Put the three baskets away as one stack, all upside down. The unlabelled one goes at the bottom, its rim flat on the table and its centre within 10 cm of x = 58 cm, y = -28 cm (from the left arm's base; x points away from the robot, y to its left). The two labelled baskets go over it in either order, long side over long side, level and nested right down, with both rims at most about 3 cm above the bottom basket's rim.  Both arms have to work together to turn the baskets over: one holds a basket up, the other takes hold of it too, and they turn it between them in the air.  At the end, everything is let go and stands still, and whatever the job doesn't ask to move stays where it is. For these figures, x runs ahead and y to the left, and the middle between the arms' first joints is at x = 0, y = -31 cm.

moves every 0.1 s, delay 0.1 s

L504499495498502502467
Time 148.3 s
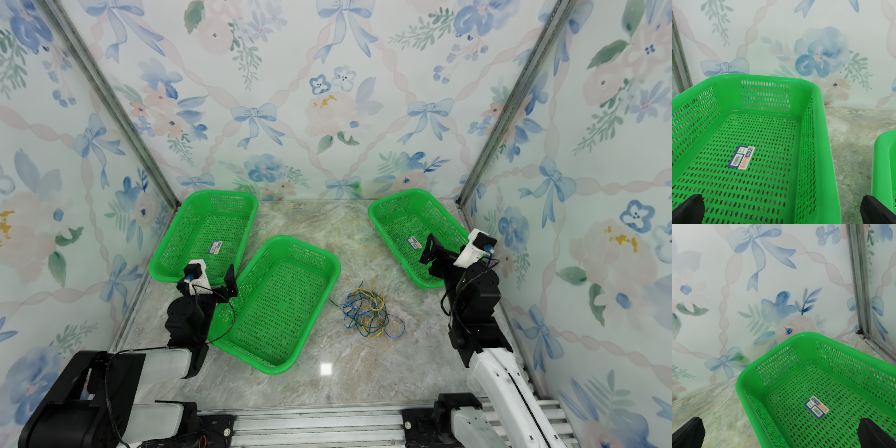C551 R577643357509512599594533487093 L422676354496507600600499504085

L508498491497504504467
L516494480494508508482
L525493471490513511500
L532497463486517515500
L534507460481518517500
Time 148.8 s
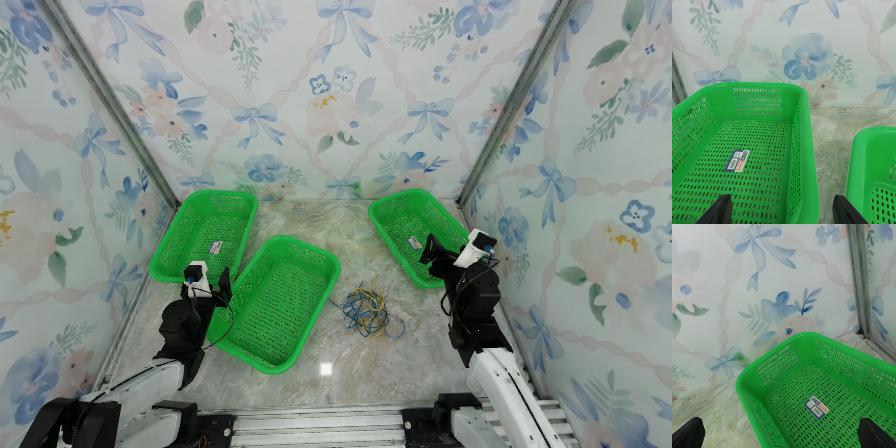C551 R577643357509512599594533487093 L428667347505506600600506495061

L536519458475519520500
L537522457473520522500
L537521452473520524500
L535522449474520525500
L532523446475519526500
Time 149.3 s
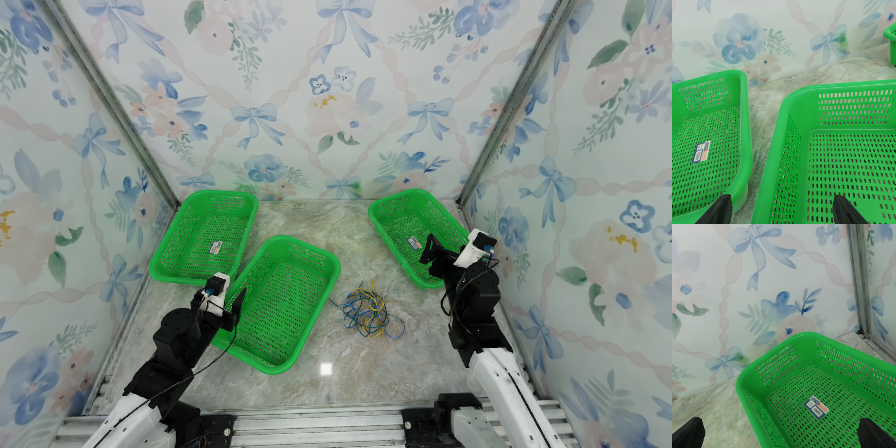C551 R577643357509512599594533487093 L449667329532534588588523459061

L527523446476518527500
L525522446478517527500
L522520448480516526500
L521520450481515526500
L520517452483514525500
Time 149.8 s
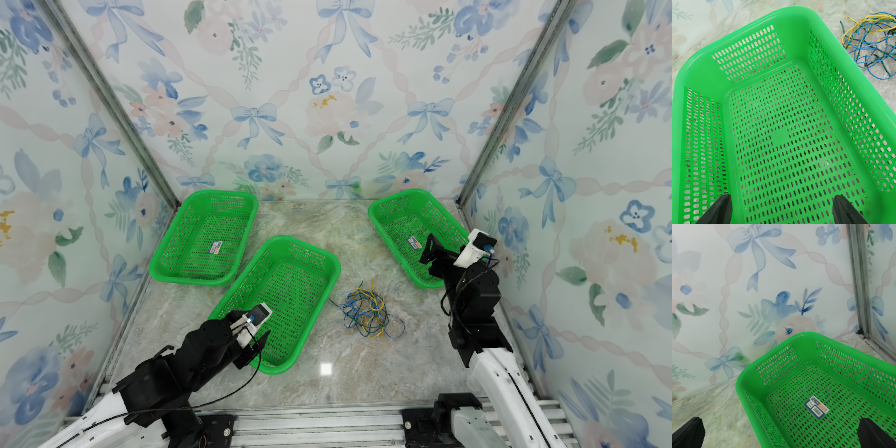C551 R577643357509512599594533487093 L465674310543564564562531428061

L519513455485512523500
L518510457486512521500
L511506468489507516500
L506503478492504512500
L499498488495501506500
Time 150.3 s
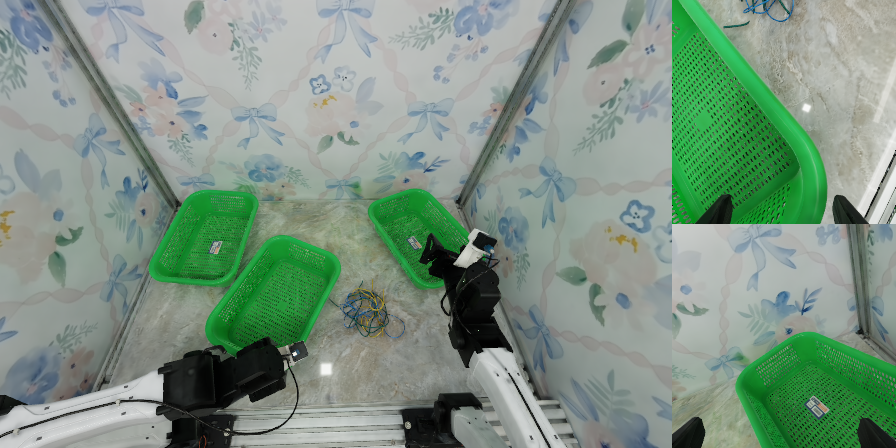C551 R577643357509512599594533487093 L476680293533585542537529412061

L497496495497499503500
L496495497
L497495498
L499494498
L499494499
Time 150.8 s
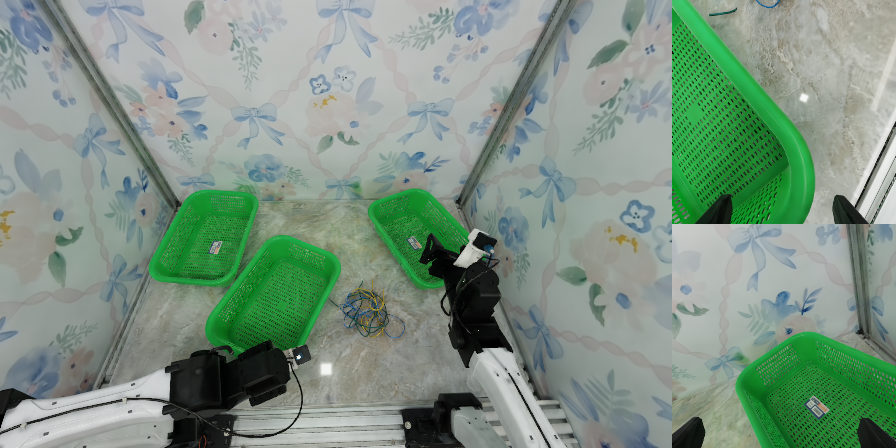C551 R577643357509512599594533487093 L476680292531586540537528412061

L500495499
L499498499
hold
hold
hold
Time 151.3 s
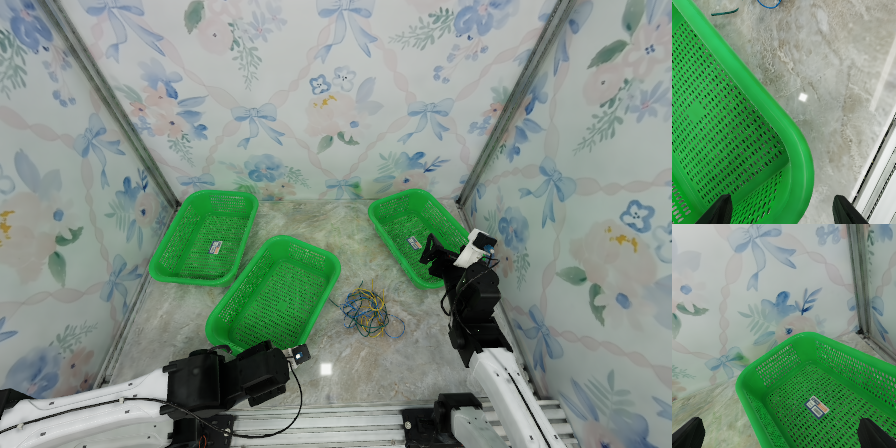C551 R577643357509512599594533487093 L475679292531586540538528412061

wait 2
L501506500500500503500
L501513500499500506500
L500529500496500514500
L500540501495500520500
L499539501495500519500
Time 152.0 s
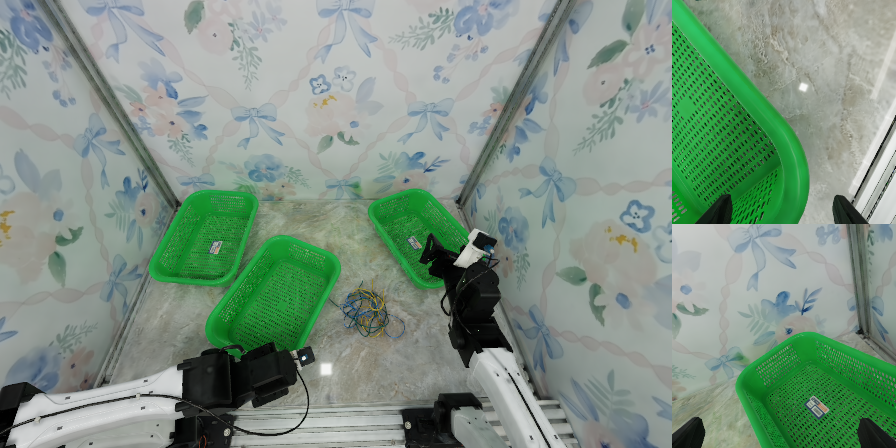C551 R577643357509512599594533487093 L475689292516592535533529410061

L499530501496500515500
L501513502499500506500
L502504502
R492500497500499501473 L501500502500500500460
R484501494501498503473 L501500502500500500460
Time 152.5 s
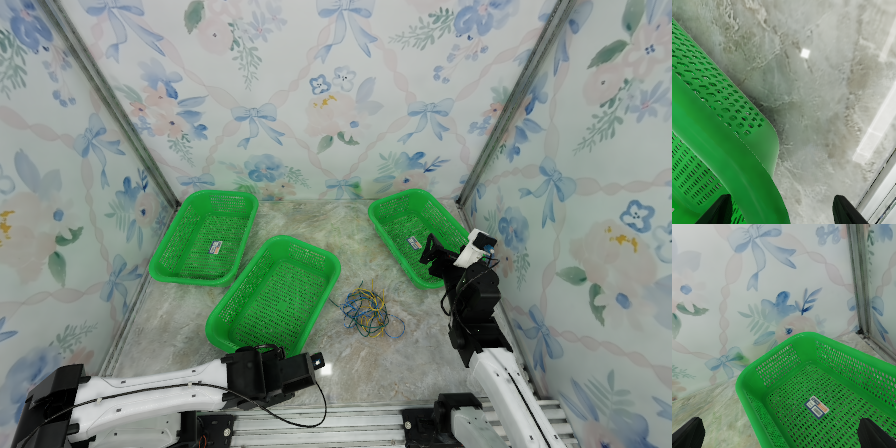C551 R576643357509512599594533488073 L475694292508594533530529409032

R465502486502496507485 L500492504502500499460
R452504478502494510500 L499484504504501499479
R442504473503494512500 L499463509509500496483
R442505471502496514500 L499441516515500493483
R442506472502498515500 L497424527519497490483
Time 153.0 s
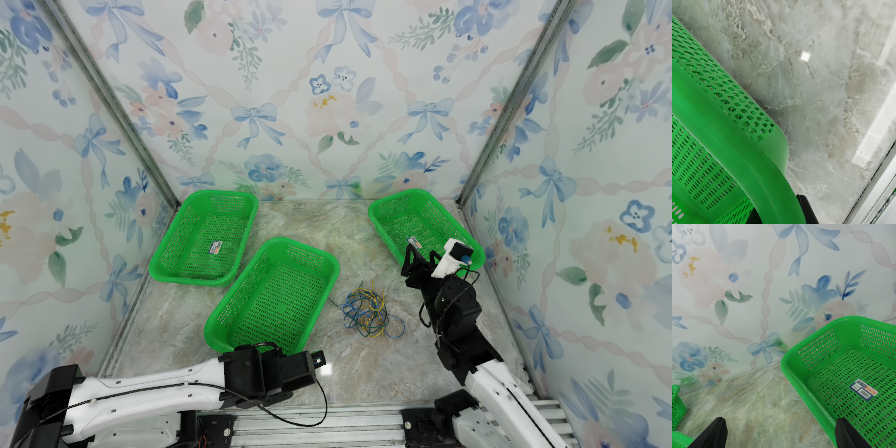C551 R549644346489510599589544506066 L477684292514592536532530410017

R445504474502499515500 L494416537523494490490
R446501477504501516500 L490421548521489491490
R445500478504501517500 L486427557518485492490
R443498480505501518500 L485436563513481492490
R442494480505500520500 L487440565510480491490
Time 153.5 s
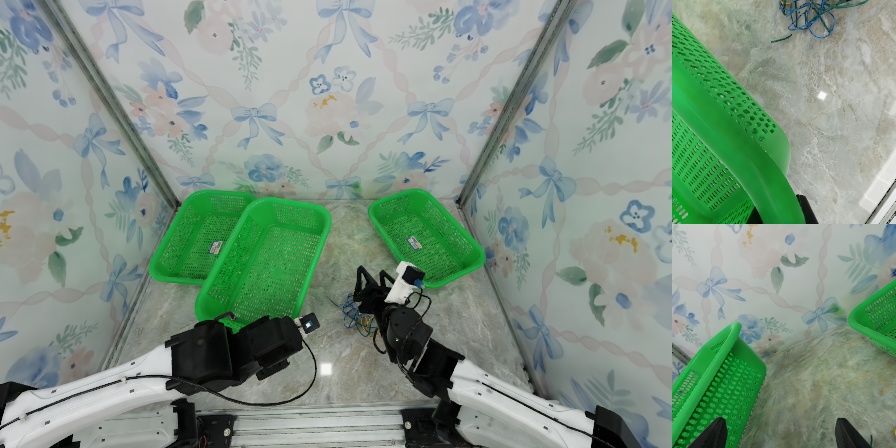C551 R522649335476508597582555516066 L477657307523582552550536421017

R440489483506500522500 L491449566506479490490
R437482484506499524500 L493456565502479489490
R433476487507497525500 L496462563498479487490
R432475488506496525500 L497465562496478486490
R430478491506495524500 L498469558495478485490
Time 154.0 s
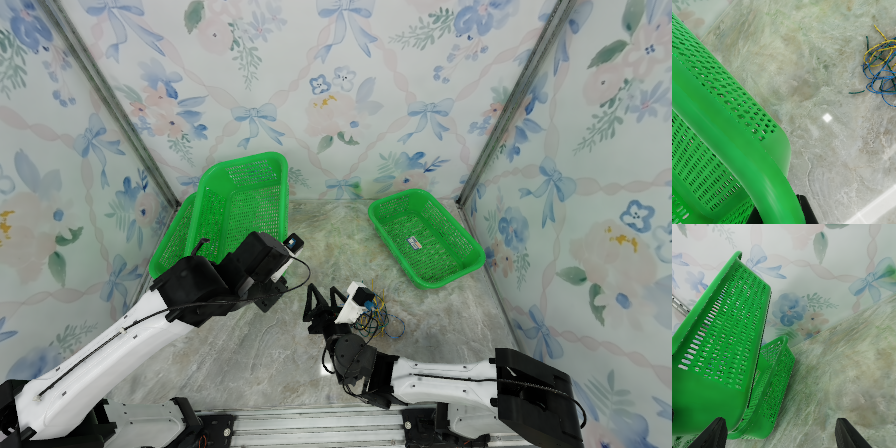C551 R492651327467499594569568525066 L473640334517579559577527442017

R427480493505494523500 L497473553495479486490
R425482497504493521500 L496480539496484489490
R425483500504492519500 L495486527497488492490
R428484506504492517500 L495492513498493496490
R430488509503491514500 L496495506500496498490
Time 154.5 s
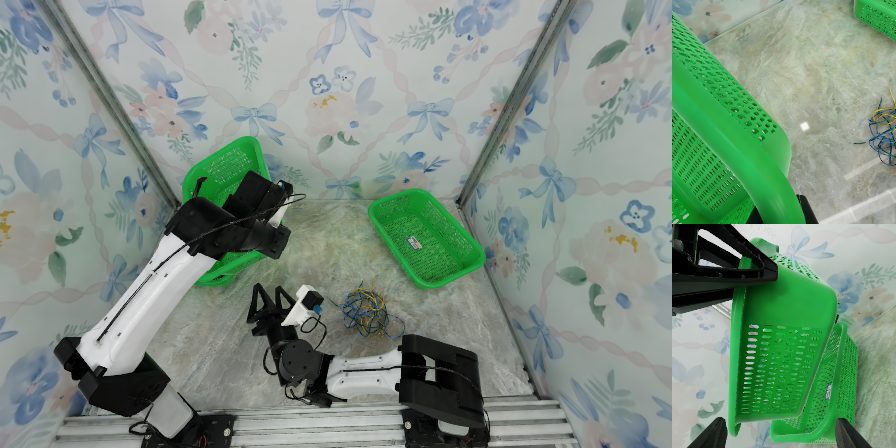C551 R460646327462485591547582533066 L473632350517581557590510458017

R444492507503492509500 L496496504
R458495506502493506500 L496496505503498500490
R476500503501495502500 L496495506504498500490
R485502502500497500500 L496495507504498500490
R491505501500498498500 L496495507504499500490
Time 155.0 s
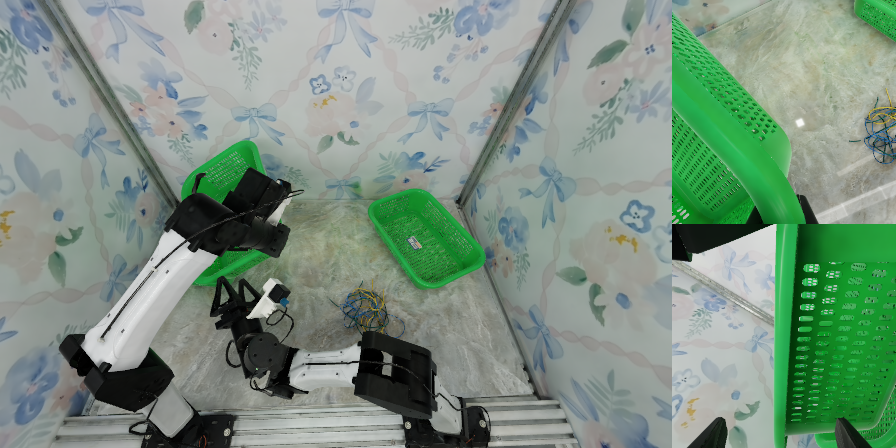C551 R448643328458480589537586537066 L473633349517581556591509459017

R492506501500498497500 L497495506504499500490
R492507501500498497500 L498496505503499501490
R492507501500498497500 L498497503
R493506501500499497500 L498498501
R496504501 L499498501
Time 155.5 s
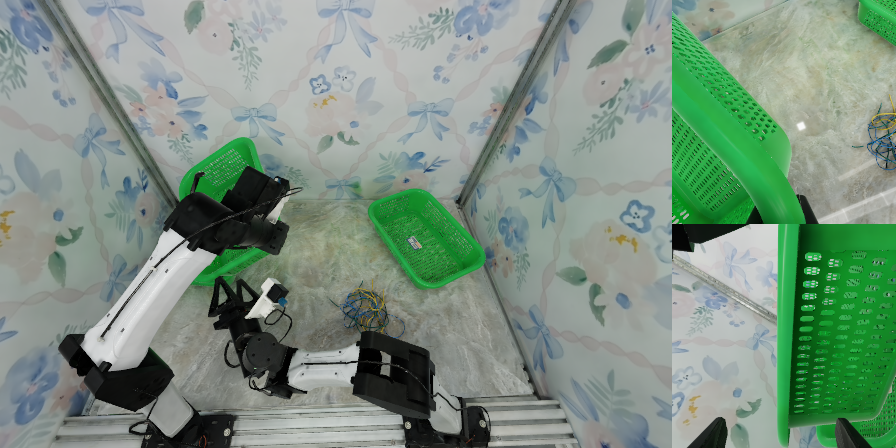C551 R446644328457480588537585537066 L472632351516580558591510461017

R498501501
hold
hold
hold
hold
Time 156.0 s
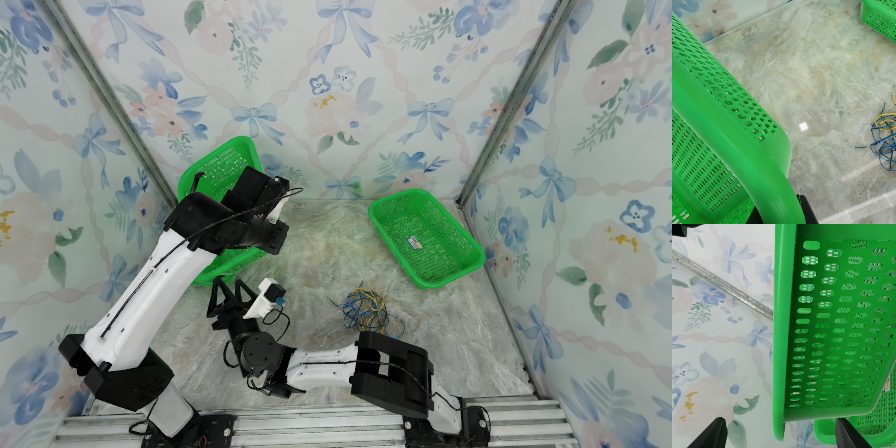C551 R446644328456481588538585537066 L472632351516580558591511461017

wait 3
L501502499
L500502499
L500502499
R501497505501501501500 L500502499
R501493509501502503500 L500502499
R497491517501503504500 L500502499
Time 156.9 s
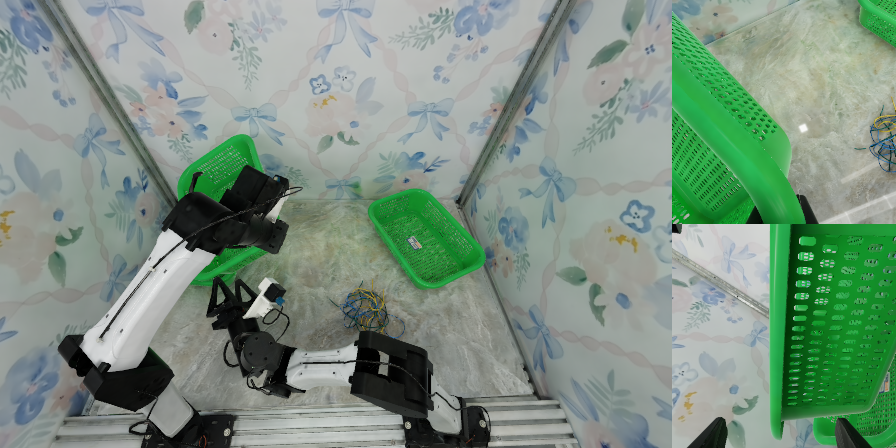C551 R446644329457481588538585537066 L472631351516579559591511461017

R494490522502504506500
R493492521502503506500
R493495518501503505500
R495497511501501503500
R496496505
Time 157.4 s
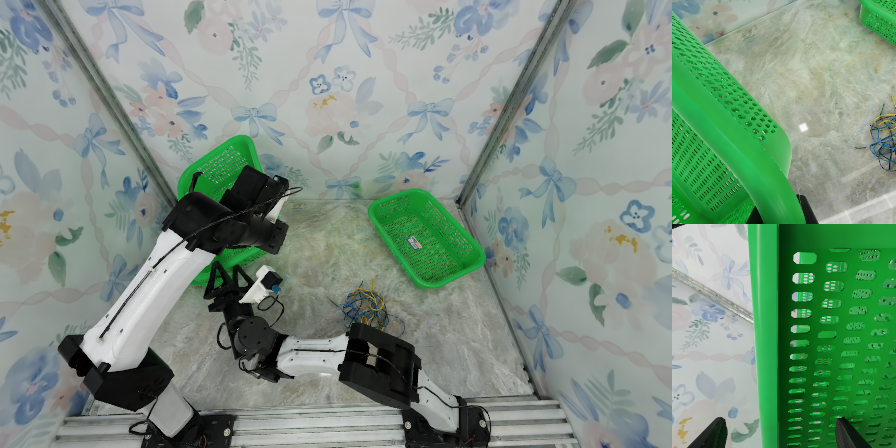C551 R443641337463476590535586537066 L471631351515580559591512461017

R498497503500500502491
R499497503500500502491 L502501499
R499497503500500502481 L502502499
R500496503500500502485 L502502499
R500496503501500502460 L503502499
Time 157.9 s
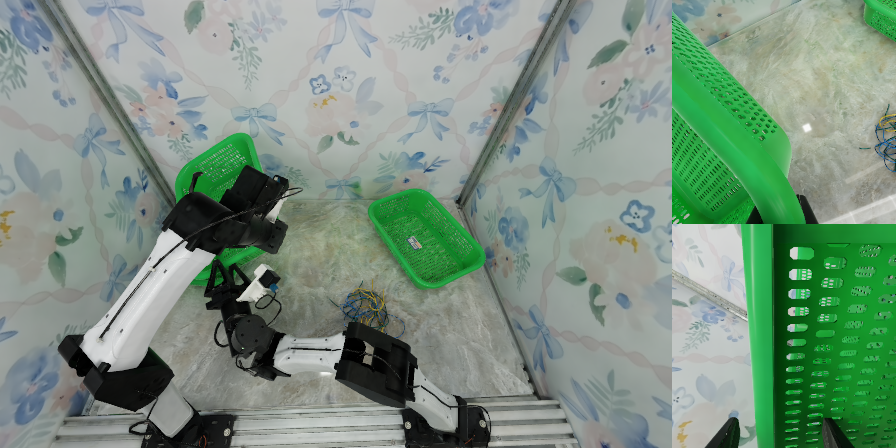C551 R442642338464477590535586536043 L471631351514579559591513461017

R501495502501500502460 L503502499
R501494502501500502473 L503502498
R502498503500500501492 L500503497
R502498502500500501492 L501503497
R502498502500500501492 L500503497
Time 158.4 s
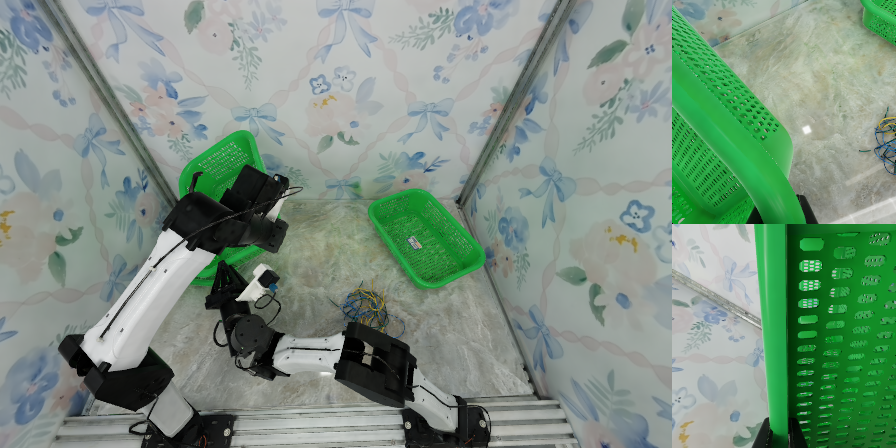C551 R442641337463476590534586537010 L471631352514579560591513461017

R502498500 L500503497
R503498497500499500492 L500503497
R503498497 L500503497
R503499497 L500503497
R503498497 L500503497
R503498497 L500502497
R503498497 L500502497
R503498497 L500502497
R503498498 L501502497
R503496498 L501501498
R503495499 L501500498
R502495499
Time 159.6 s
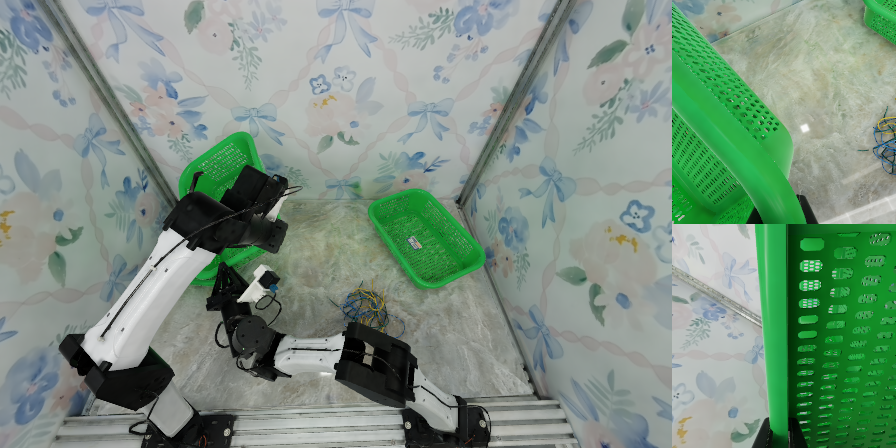C551 R442642337462476590535586537010 L471631352515579559592511462017

R502495499
R502495499
R502495499
R504494498500501499492 L501494497501502497490
R506493497501502495492 L502489495502503493490
R513490494504503485492 L504477489505504484490
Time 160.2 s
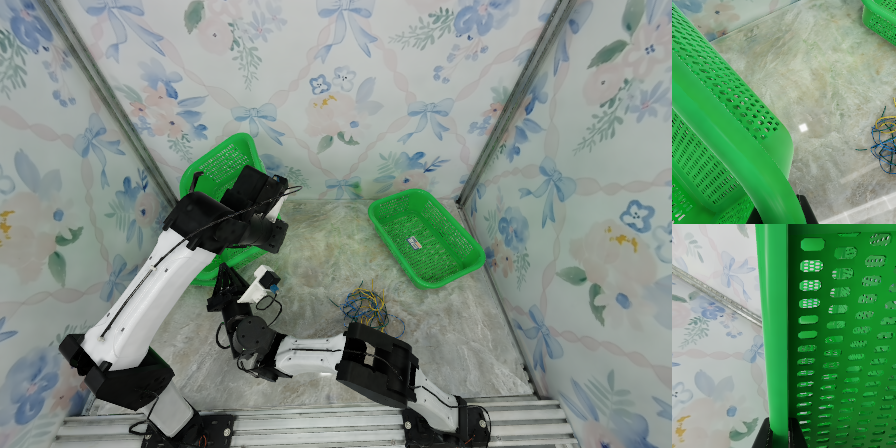C551 R443643337462479590539585536010 L472632351518580558592508461017

R517486491506504477492 L504464483507505475490
R522481488509505470492 L502451478509506467490
R525476488510506467492 L501444476511507462490
R528476489511506465492 L500446475511507461490
R530476490511507465492 L499450476511507461490
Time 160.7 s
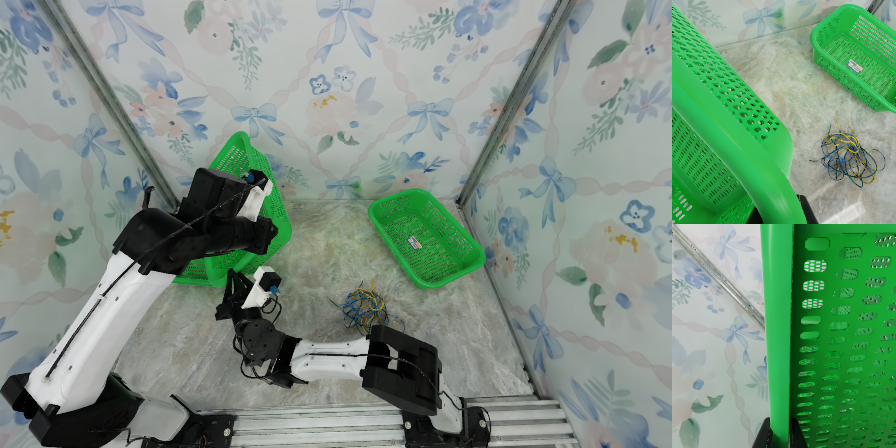C551 R450641331457487589571556542009 L472617343549559564587474457017

R532474491511507465492 L498453476511508461490
R532473491511507465492 L497456476512508461490
R533472490511507465492 L496459476512508461490
R534469490511507465492 L495461476512507461490
R536467490511507465492 L495464477512507461490
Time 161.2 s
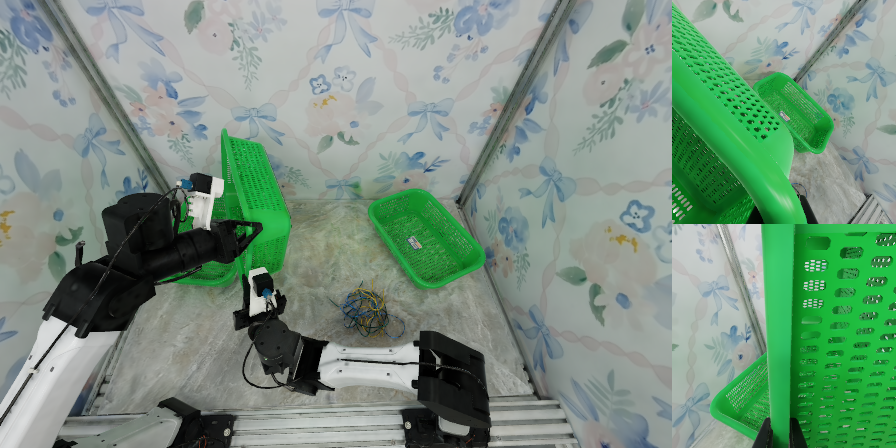C551 R460637326454498589588509546009 L468604334570519569564441451017

R536465490512506465492 L494466477512507460490
R536464490512506465492 L492470478513506460490
R534462489512505466492 L491473478513505460490
R533460488512504466492 L490477477513504461490
R531457487512503466492 L489478477513503460490
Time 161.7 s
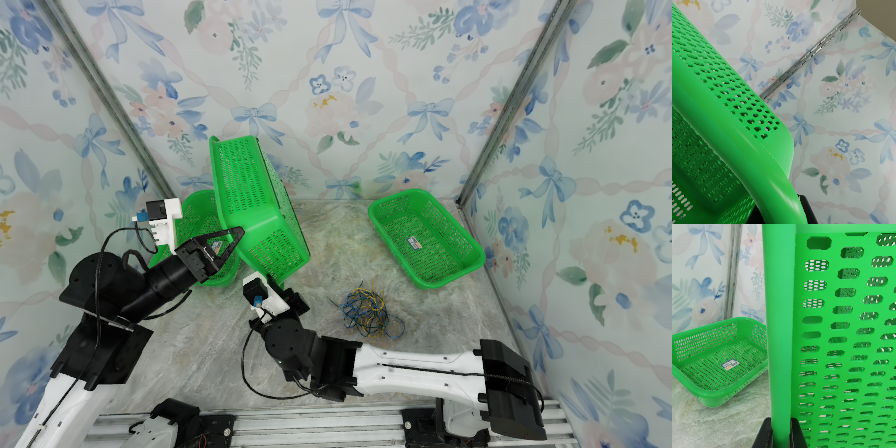C551 R471632322457509590583464543010 L464599327571480567533425443017

R528454486513502465492 L487479476513501459490
R528452486513502465492 L486481475514500458490
R524453486512500467492 L487486474514499460490
R521455486511499468492 L487491475513498461490
R513460488509499476492 L488494479511497469490
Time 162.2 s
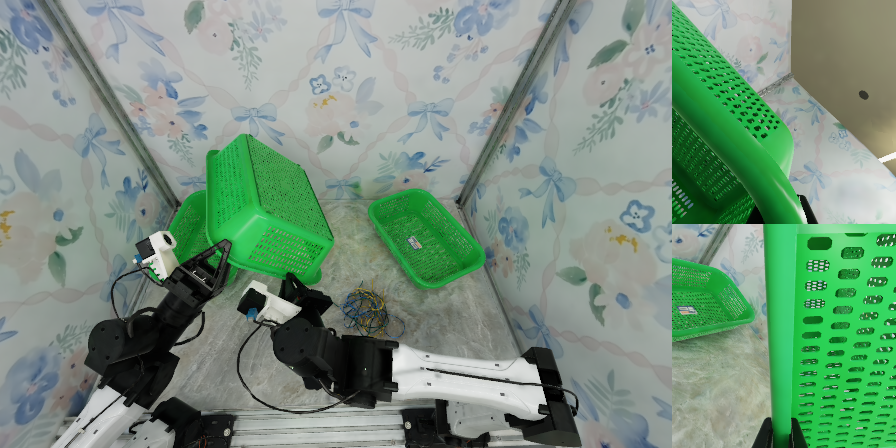C551 R484623318464518591554424536009 L462597319550441563495425434017

R508464490508498483492 L490496482510497477490
R501471494506499493492 L492497488508497486540
R498476495504499499492 L493498491507498492540
R495478496503500503492 L493497493506497496534
R496481496503500503492 L488494495507495496505
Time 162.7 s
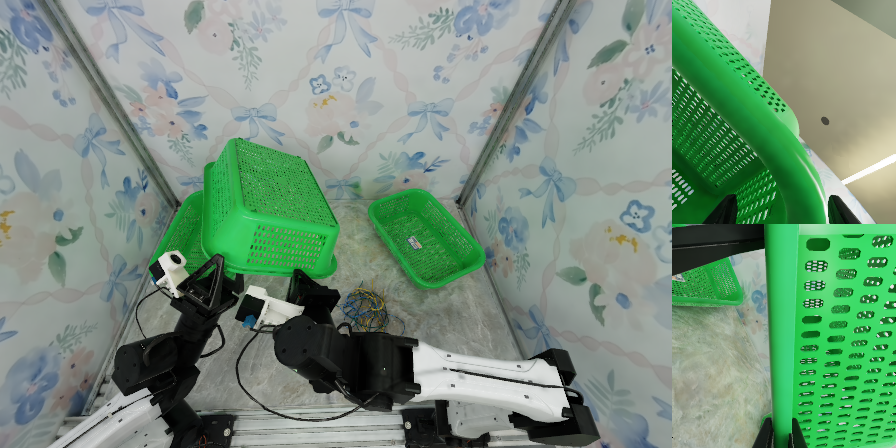C551 R486617317465519592541415533009 L463599315541431560481429432057

R495484496503500503492 L484500490507494496500
R495486496503500502492 L481507486506494496500
R495487496503500502492 L472524476506493498500
R495486496503500503492 L463532466508493498500
R496494501503502501492 L465537477508489511500
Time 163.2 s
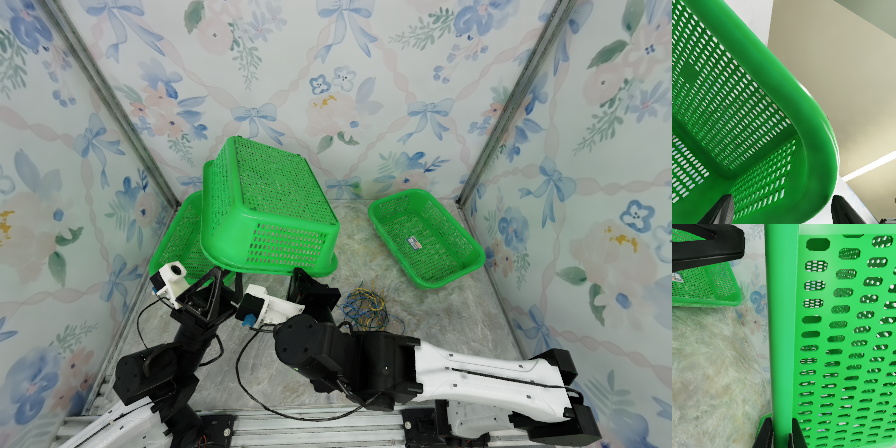C551 R486616316464519591540414533009 L459608309542430559480430431059

R497503507504503500492 L472537495506485525500
R501526521505506495492 L484536513503482537500
R503548533507509490492 L497543520498485544500
R506567543508511485492 L504545523496488547500
R506568546509511485492 L503539519498489547500
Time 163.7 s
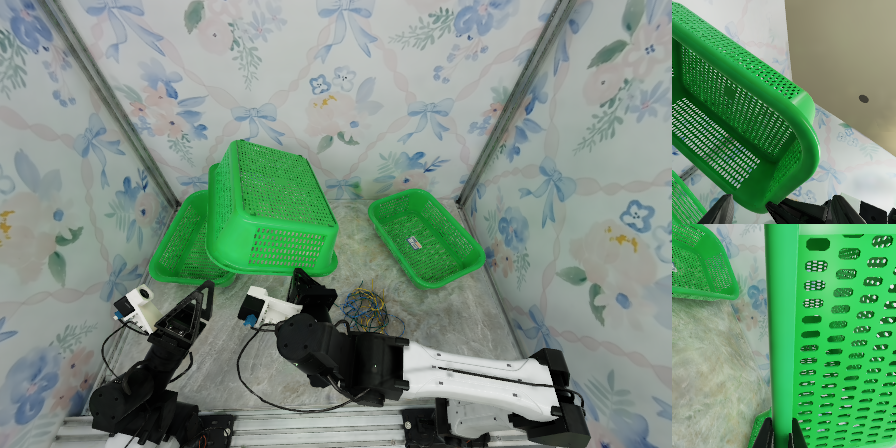C551 R488628323471518594532409527009 L448623312551449569521429433059

R502565546510510486492 L501530514503489548500
R501564545510510487492 L499528515505488549500
R501562545511510487492 L496529518506486548500
R503561545512510488492 L492530521506485547500
R505557544512509489492 L490525519506486539500
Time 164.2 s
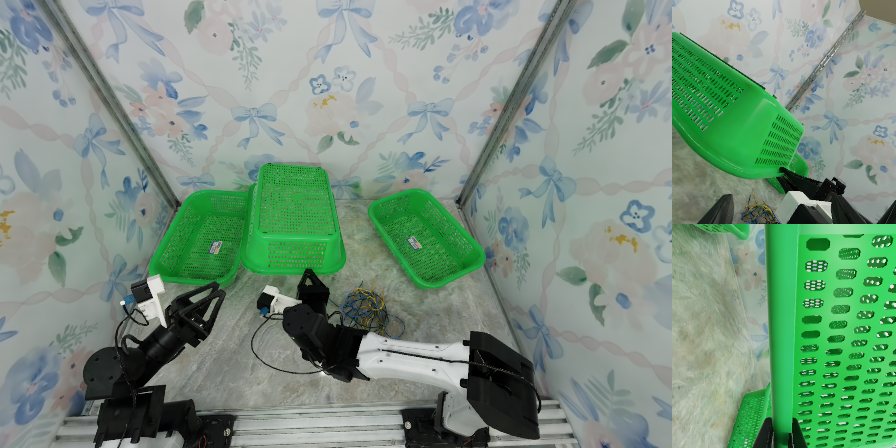C551 R489660342486514598510402516009 L448635318563485576560447440059

R508554542512509490492 L489518516507487533500
R507537532511508494492 L489508512509489523500
R506523523510506497492 L489498509510491516500
R505505511508504501492 L488491508511492511500
R504495506506503504492 L489486508511493508500
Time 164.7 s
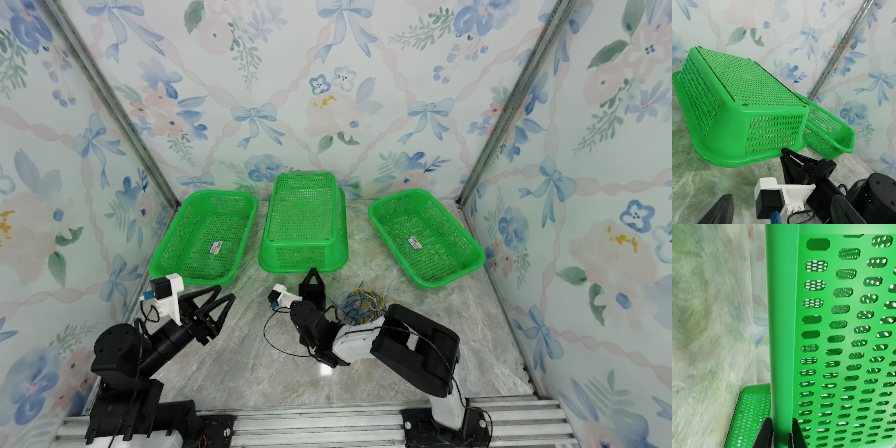C551 R491679354496507600496400507009 L448644320562502579573460444059

R503493502505502504492 L490483507512493507500
R502497502503502503492 L490482507512493506500
R502500502502501502492 L491483506511494505500
R502502502 L493486505509495504500
R501504501 L496490503506497502500
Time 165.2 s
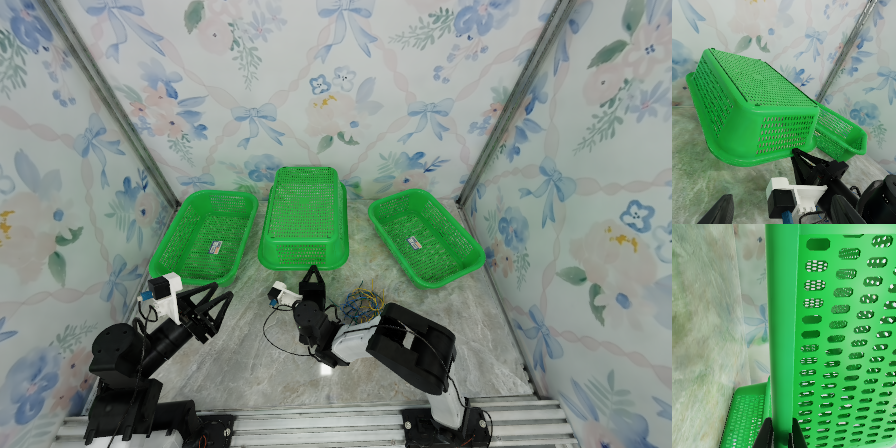C551 R491676355496503600500400503009 L446640321557499582578468445059

R501505501 L499495501503499501500
R501505500 L500498500
R501503500
hold
hold
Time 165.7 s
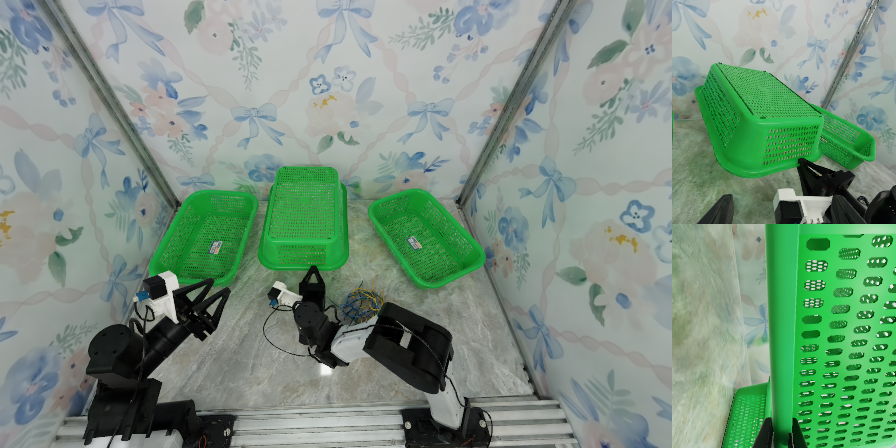C551 R491677355497503600500400503009 L445639322556497583579471446059

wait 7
R500510500
R500518501
R499537502497501500492
R499552503495501500492
R499551503493500502492
R499542503493500504492
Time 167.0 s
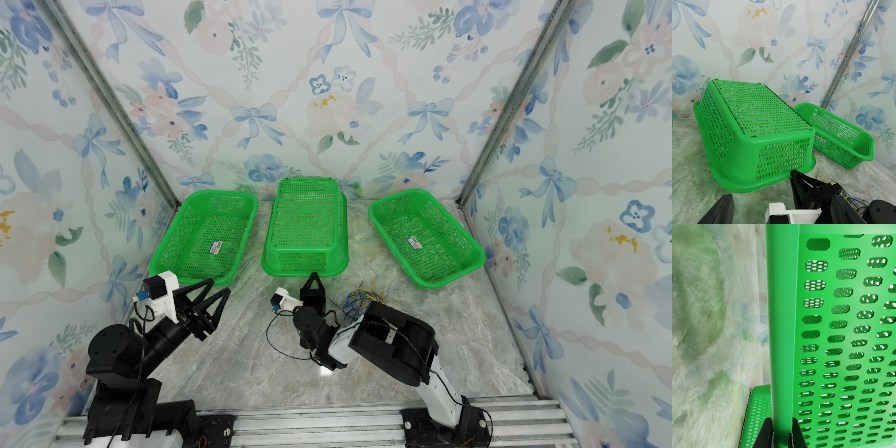C551 R492695355498510600495401510009 L445639321557498582578470445059

R497526503494500506492
R495519503495500506492
R494512503496500504492
R494507502498499503492
R495502502
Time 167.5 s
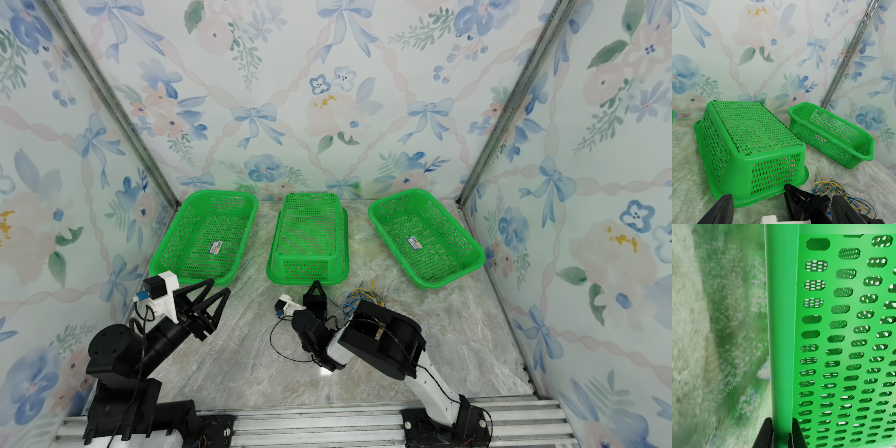C551 R492701355498515599498401515009 L445639321557498582578470445059

R495500502
R496500502
R496500502
R496499502
R497499501
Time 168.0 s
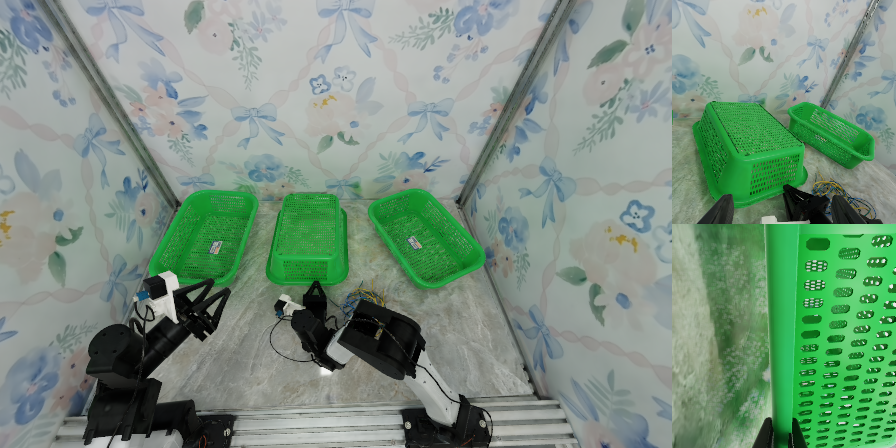C551 R491701356497515599500401515009 L445639321557498582578470445059

R498499501
hold
hold
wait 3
R500500500500501500514
R500500500500501500508
